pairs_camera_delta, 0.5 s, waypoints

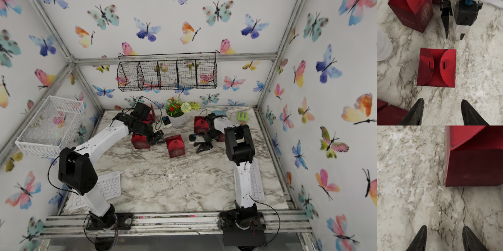R 49 135 989, -60 64 48, -29 -73 62, 46. L -136 61 864, 56 35 75, 35 73 -59, 50. Camera 893, -3 -63 -78

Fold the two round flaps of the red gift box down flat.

R: position x=+13 y=+4 z=-19 rotation rx=-0.2 ry=-3.2 rz=+1.5 grip=-1 | L: position x=+1 y=+3 z=+6 rotation rx=-0.8 ry=-0.7 rz=-0.1 grip=-1
